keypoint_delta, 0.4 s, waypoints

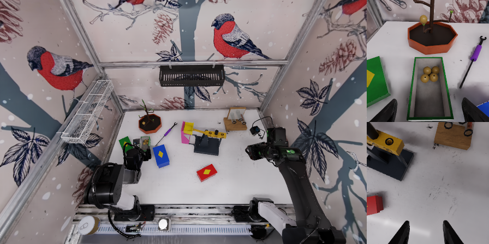R 331 684 374, -13 82 55, 97 -1 25, 40. L -278 829 471, -3 42 90, 100 -1 4, 78. Camera 899, -2 77 64, 100 2 0

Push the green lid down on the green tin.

R500500500504500501496500499 L464472523495562467476575431
